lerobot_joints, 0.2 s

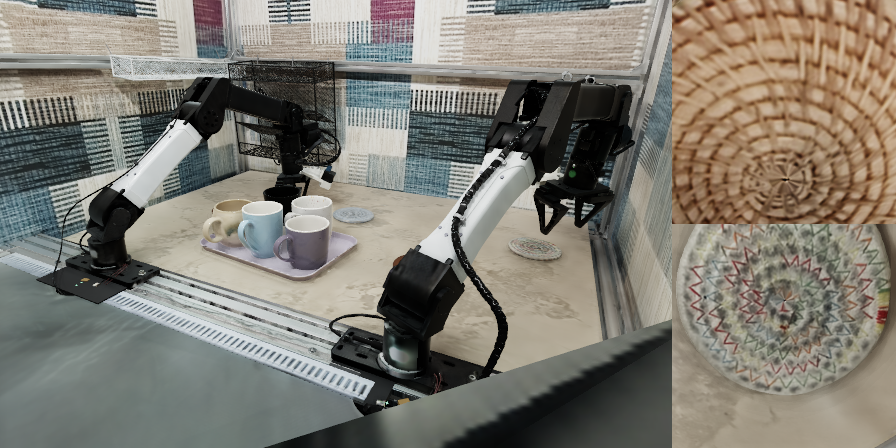R joints -24 142 140 -86 -8 -75, 449 -484 82, 7 10 -99, 77 -64 -1, 93. L joints -14 142 126 -70 4 57, 475 169 15, 2 -9 -100, -95 -31 1, 93. Camera -446 -425 395, 82 42 -38, 46 -89 0
{"right_j1.pos": -24.2, "right_j2.pos": 141.7, "right_j3.pos": 139.7, "right_j4.pos": -85.8, "right_j5.pos": -7.6, "right_j6.pos": -75.1, "right_grip.pos": 100, "left_j1.pos": -14.3, "left_j2.pos": 142.1, "left_j3.pos": 125.5, "left_j4.pos": -70.1, "left_j5.pos": 4.3, "left_j6.pos": 57.4, "left_grip.pos": 100}

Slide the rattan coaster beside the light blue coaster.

{"right_j1.pos": -24.1, "right_j2.pos": 141.7, "right_j3.pos": 140.4, "right_j4.pos": -86.5, "right_j5.pos": -7.1, "right_j6.pos": -75.4, "right_grip.pos": 100, "left_j1.pos": -14.3, "left_j2.pos": 142.0, "left_j3.pos": 125.4, "left_j4.pos": -69.1, "left_j5.pos": 6.0, "left_j6.pos": 57.3, "left_grip.pos": 100}
